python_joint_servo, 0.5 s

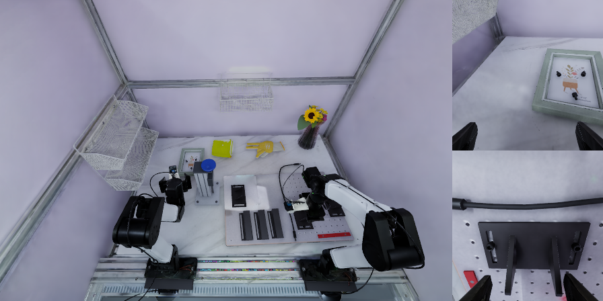R joints 9 82 49 -58 0 -84, 211 -270 66, -4 -1 -100, 100 5 -4, 67. L joints -2 91 19 52 -21 0, 375 347 95, 89 32 -33, 29 -95 -12, 95. Camera -117 64 879, 65 3 -76, 2 -100 -3
right.servo_j([0.152, 1.429, 0.850, -1.020, -0.002, -1.473])
right.gripper.move(0.067)
left.servo_j([-0.033, 1.590, 0.328, 0.907, -0.363, 0.000])
left.gripper.move(0.095)

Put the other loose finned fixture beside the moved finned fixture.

right.servo_j([0.155, 1.450, 0.794, -0.916, -0.007, -1.461])
right.gripper.move(0.068)
